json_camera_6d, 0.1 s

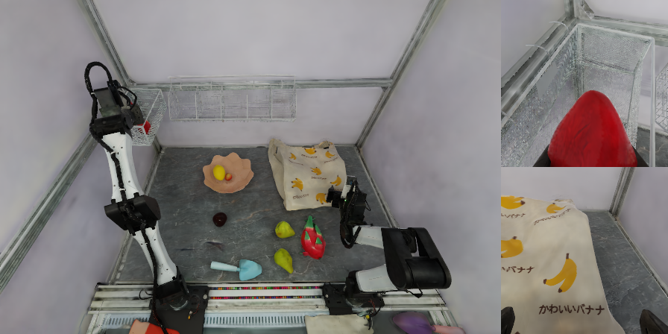R 402 97 906, 26 -51 82, 96 11 -24, 96. L -449 -201 792, -30 -37 88, 94 -25 22, 46. Camera 882, -1 -64 -77
{"right": {"position": [0.402, 0.097, 0.906], "rotation": [-0.032, -0.851, -0.524, 0.964, 0.112, -0.242], "gripper": 0.096}, "left": {"position": [-0.449, -0.201, 0.792], "rotation": [-0.143, -0.893, -0.428, 0.943, -0.254, 0.215], "gripper": 0.046}}

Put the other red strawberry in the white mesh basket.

{"right": {"position": [0.402, 0.097, 0.906], "rotation": [-0.032, -0.851, -0.525, 0.964, 0.113, -0.242], "gripper": 0.096}, "left": {"position": [-0.457, -0.204, 0.788], "rotation": [-0.148, -0.880, -0.452, 0.937, -0.271, 0.220], "gripper": 0.043}}
